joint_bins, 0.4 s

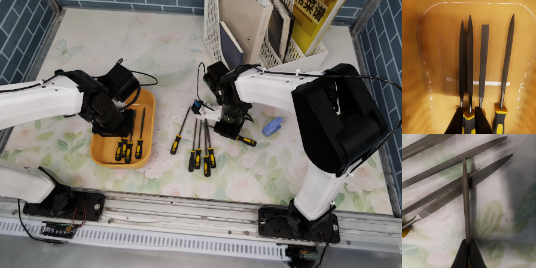R joints 37 105 63 -48 0 -34, 248 -118 15, -1 0 -100, 94 -33 -1, 4. L joints -31 83 45 -46 -3 -37, 210 188 40, 12 1 -99, 9 -100 1, 16. Camera -96 -63 710, 43 3 -90, 9 -100 0

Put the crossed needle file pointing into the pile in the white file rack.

119 102 132 116 124 130 0 121 138 170 93 134 117 46
